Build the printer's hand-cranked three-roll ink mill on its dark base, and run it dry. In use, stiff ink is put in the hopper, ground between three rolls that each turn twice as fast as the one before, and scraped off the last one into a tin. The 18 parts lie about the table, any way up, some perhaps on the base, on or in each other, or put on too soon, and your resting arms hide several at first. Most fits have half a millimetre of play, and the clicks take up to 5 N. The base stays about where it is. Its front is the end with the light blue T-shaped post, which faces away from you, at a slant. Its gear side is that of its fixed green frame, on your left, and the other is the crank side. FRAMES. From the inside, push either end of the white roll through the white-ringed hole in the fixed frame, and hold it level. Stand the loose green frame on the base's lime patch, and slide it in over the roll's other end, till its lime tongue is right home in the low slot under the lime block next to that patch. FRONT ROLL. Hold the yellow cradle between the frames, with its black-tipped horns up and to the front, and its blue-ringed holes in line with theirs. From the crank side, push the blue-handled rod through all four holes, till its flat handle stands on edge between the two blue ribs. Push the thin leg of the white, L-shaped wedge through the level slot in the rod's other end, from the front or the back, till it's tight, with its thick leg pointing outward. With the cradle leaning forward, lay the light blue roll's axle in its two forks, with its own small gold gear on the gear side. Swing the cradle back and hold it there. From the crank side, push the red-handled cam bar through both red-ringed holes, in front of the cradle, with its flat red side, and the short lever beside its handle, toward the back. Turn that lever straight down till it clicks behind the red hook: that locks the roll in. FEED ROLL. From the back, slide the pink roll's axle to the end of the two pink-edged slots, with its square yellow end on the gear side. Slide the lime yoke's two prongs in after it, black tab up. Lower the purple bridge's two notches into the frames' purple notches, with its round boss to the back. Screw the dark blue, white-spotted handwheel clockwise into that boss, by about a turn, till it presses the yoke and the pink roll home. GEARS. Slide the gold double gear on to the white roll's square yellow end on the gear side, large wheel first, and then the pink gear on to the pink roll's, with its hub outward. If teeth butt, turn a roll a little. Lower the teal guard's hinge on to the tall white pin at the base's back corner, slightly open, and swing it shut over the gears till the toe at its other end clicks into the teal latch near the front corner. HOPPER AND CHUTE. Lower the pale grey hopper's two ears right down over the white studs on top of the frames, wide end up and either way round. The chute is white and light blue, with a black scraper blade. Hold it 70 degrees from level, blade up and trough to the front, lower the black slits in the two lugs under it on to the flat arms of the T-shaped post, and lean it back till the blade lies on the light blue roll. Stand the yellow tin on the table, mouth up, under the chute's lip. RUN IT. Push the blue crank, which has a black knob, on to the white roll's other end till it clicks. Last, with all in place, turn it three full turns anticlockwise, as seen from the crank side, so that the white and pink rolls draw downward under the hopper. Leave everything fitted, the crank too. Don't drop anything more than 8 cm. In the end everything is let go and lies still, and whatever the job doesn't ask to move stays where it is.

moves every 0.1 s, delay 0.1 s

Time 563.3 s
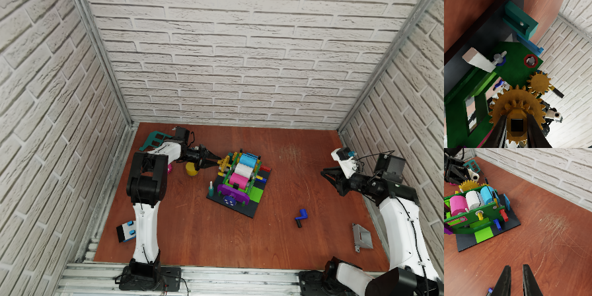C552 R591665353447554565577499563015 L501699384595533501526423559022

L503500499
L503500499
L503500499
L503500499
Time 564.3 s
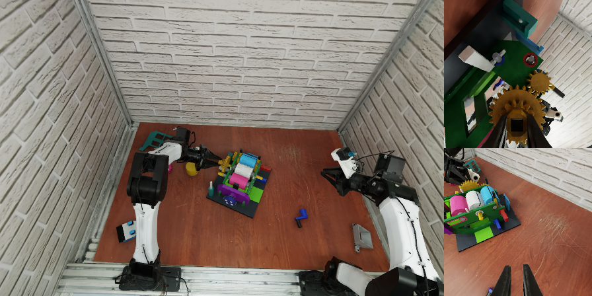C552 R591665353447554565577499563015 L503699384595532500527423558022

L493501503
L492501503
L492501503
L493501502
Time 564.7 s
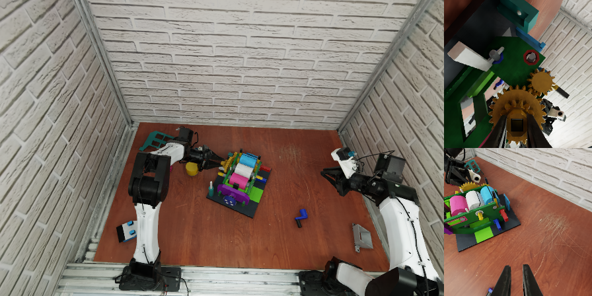C552 R591665353447554565577499563015 L504699383595532499527422557022

L495501502
L497501501
hold
hold
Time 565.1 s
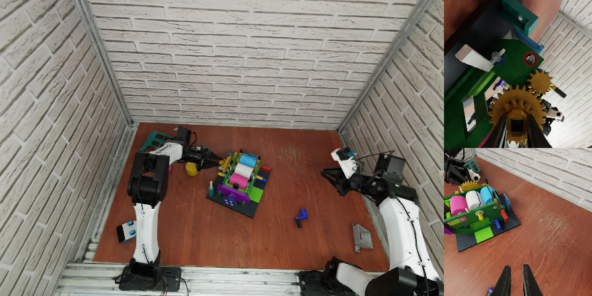C552 R591665353447554565577499563015 L503699384595532500527423558022

L502501499498500500490
L505501497496500501490
L507501496494500502490
L510501496494500503490
L510501496497500502490
L510501497501500500490
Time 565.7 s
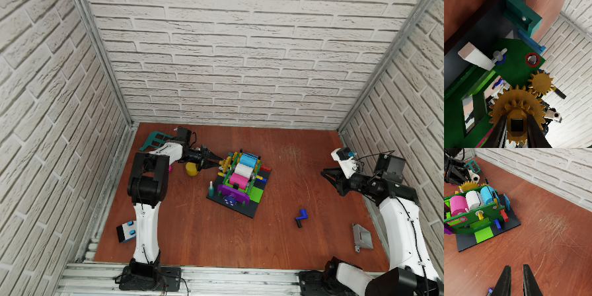C552 R591665353447554565577499563015 L503699384595532499526425561022

L511501496507500499490
L512500496511501497490
L513500496507502499490
L513501496501502501490
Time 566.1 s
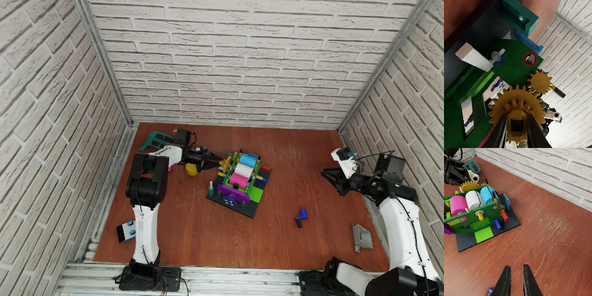C552 R591665353447554565577499563015 L503699383595531503524422558022

L513501495494502503490
L512501496491501504490
L511501496495501502490
L509501497501502499490
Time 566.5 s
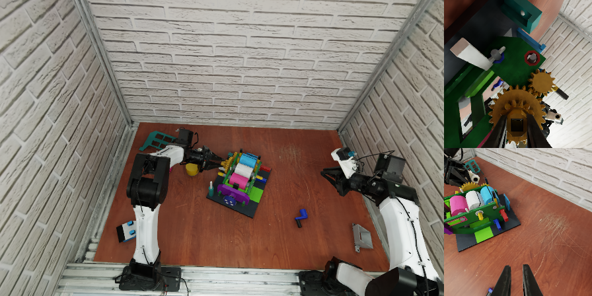C552 R591665353447554565577499563015 L505699382594533501526424560022

L507501498503502498490
L507501498503502498490
L506501498502502499490
L506501498
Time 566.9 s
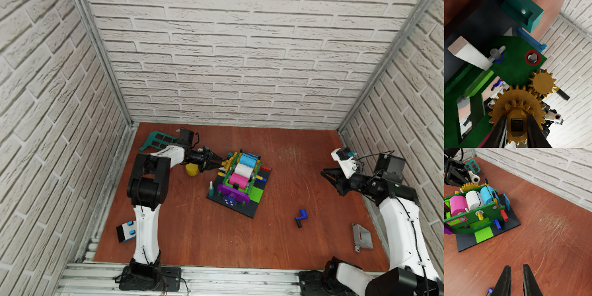C552 R591665353447554565577499563015 L506699382595533501525424560022

L506501498
L506501498
L506501498
L505501498
L503501499
L502501500
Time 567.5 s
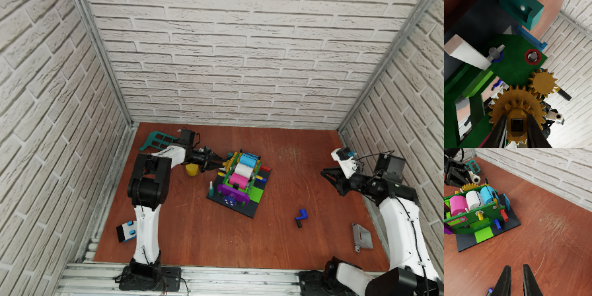C552 R591665353447554565577499563015 L506699382595532500526424559022

L502501500
L502501500
L502501500
L502501500
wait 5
L501501500501500500520
L501501500501500500520
L489498500500500500515
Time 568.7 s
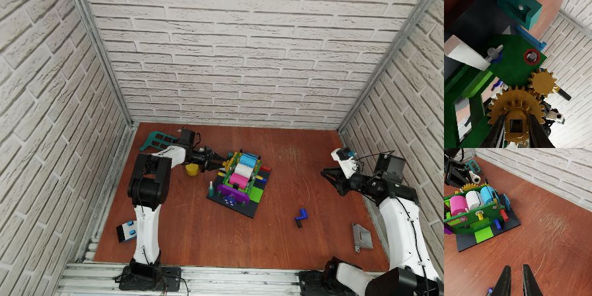C552 R591665353447554565577499563015 L507699382595532501526423558026

L473496499497499500500
L463486501496498500500
L457475505497498500500
L458471507497497505500
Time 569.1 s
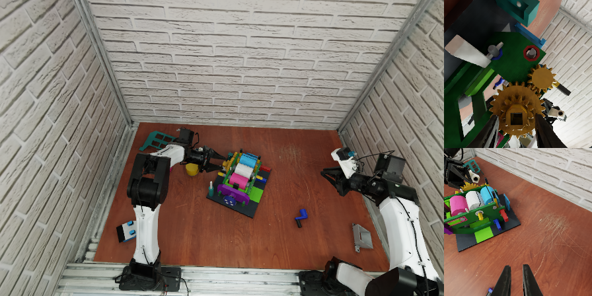C552 R591665353447554565577499563015 L505698381595532499527422556040

L464472503495498510500
L474489497493497516500
L479507494491495522500
L480521493490493526500
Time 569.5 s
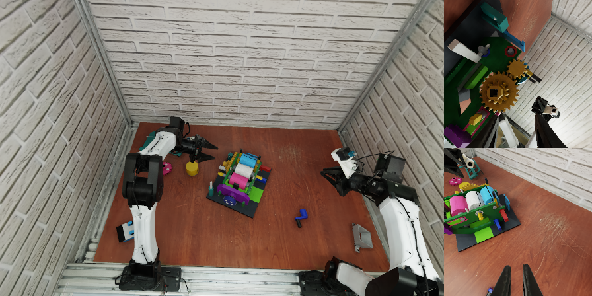C552 R591665353447554565577499563015 L496688387592539503531422554040

L480522497492491528500
L480517503495490529500
L481513505497488529500
L479509508499486529500
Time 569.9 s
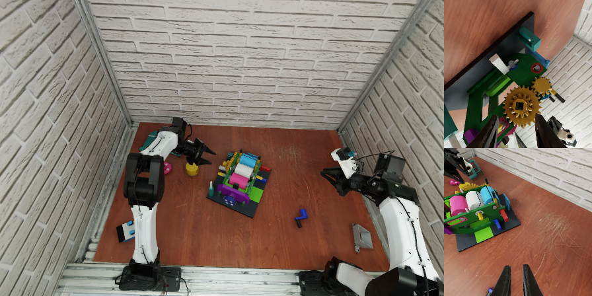C552 R591665353447554565577499563015 L494697386580559504545435561040

L476506510501485528500
L473500513504483527500
L471496515505482526500
L470494516507480526500
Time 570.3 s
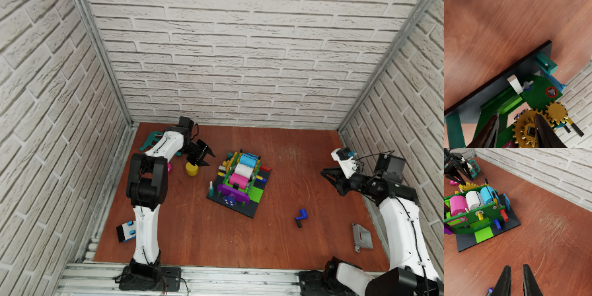C552 R591665353447554565577499563015 L492703388563577511554447565040

L469494515507479525500
L468492515508478524500
L467489516508477523500
L466486516510477522500
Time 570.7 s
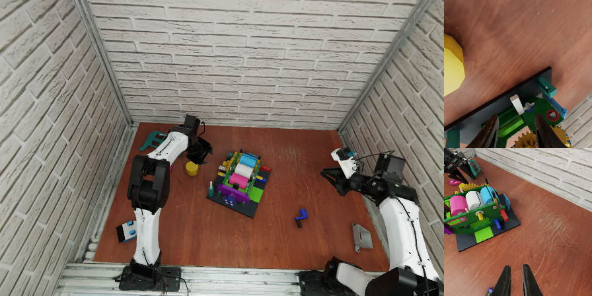C552 R591665353447554565577499563015 L489704393543587524555454570040

L465483516511476521500
L464479515512475520500
L463476515513475519500
L462474513514474519500
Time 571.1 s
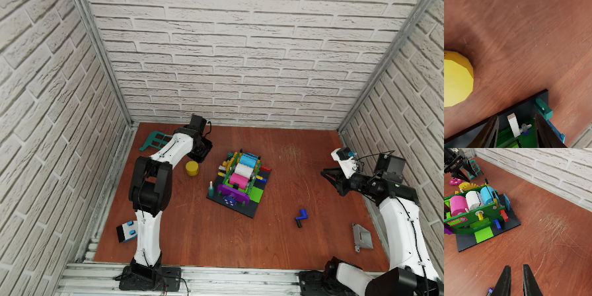C552 R591665353447554565577499563015 L485704397523590537551457574040

L462473511514474519500
L461471509515474518500
L460469508516474518500
L458467506516473518500
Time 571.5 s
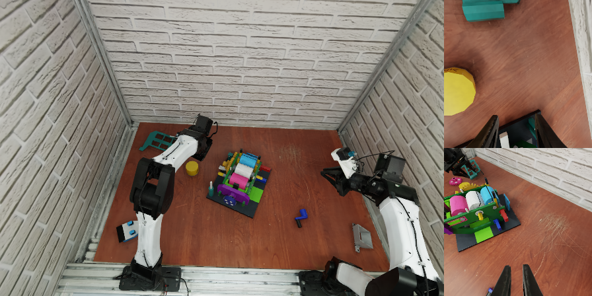C552 R591665353447554565577499563015 L481701401502587549544455578040

L458465504516473518500
L457465501516473518500
L455465497515474519500
L452470491512475521500
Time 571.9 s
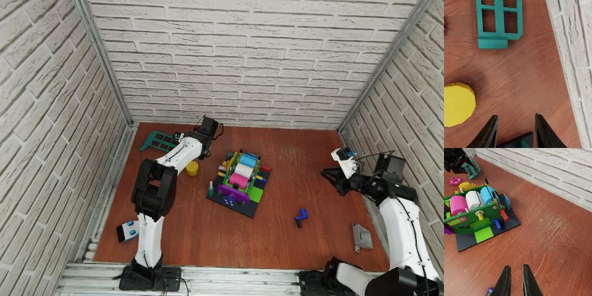C552 R591665353447554565577499563015 L476697403480579558535450579040

L449474487508476524500
L448485482500480525500
L448496478492484525500
L450507475485489524500
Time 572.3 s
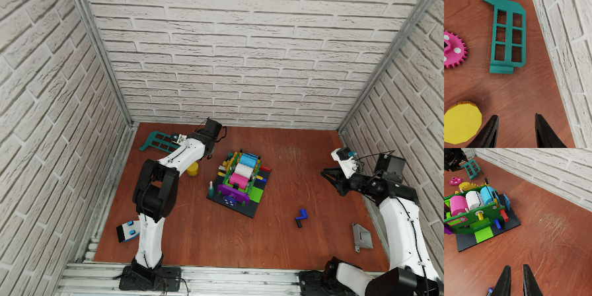C552 R591665353447554565577499563015 L469694402461570559531449581040

L452516474480492522500
L454519473476495521500
L451518472475496521500
L450517475476497519500
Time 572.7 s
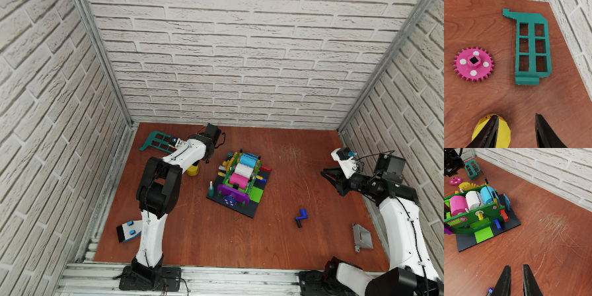C552 R591665353447554565577499563015 L462702395447572545534469589040

L452515477479498517500
L456513480482498516500
L461510481485498514500
L464510483487498513500
